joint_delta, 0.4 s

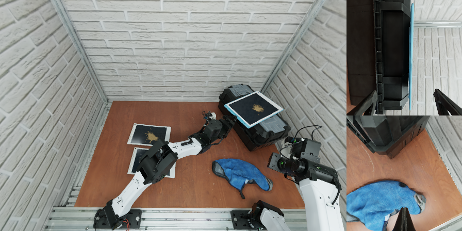R joints -24 50 50 -61 0 1, 198 -391 172, 46 -21 -86, -42 -91 0, 0. L joints -53 138 102 30 0 -90, 411 -251 181, 59 -80 -9, 6 -7 100, 80. Camera -53 65 800, 64 0 -77, 1 -100 1

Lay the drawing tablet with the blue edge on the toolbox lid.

L502436425542501504501
